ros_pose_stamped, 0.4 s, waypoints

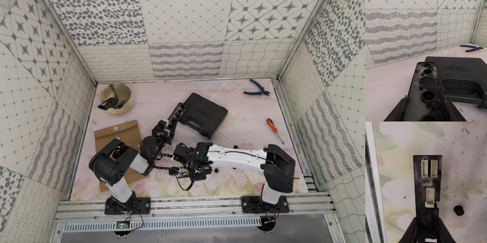R 122 2 79, 3 7 -100, 99 12 4, 24. L 347 115 129, 90 -43 -7, -44 -90 -5, 49. Camera -139 38 977, 51 2 -86, -1 -100 -2
right_pose: {position: {x: 0.1219, y: 0.0023, z: 0.0793}, orientation: {x: -0.662, y: -0.749, z: -0.034, w: 0.011}}
right_gripper: {position: 0.0243}
left_pose: {position: {x: 0.3469, y: 0.1153, z: 0.1287}, orientation: {x: 0.708, y: -0.180, z: 0.669, w: 0.137}}
left_gripper: {position: 0.0491}

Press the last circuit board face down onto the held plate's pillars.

right_pose: {position: {x: 0.1318, y: -0.0178, z: 0.1093}, orientation: {x: -0.875, y: -0.482, z: -0.038, w: 0.025}}
right_gripper: {position: 0.0072}
left_pose: {position: {x: 0.3470, y: 0.1153, z: 0.1286}, orientation: {x: 0.709, y: -0.180, z: 0.669, w: 0.136}}
left_gripper: {position: 0.0246}
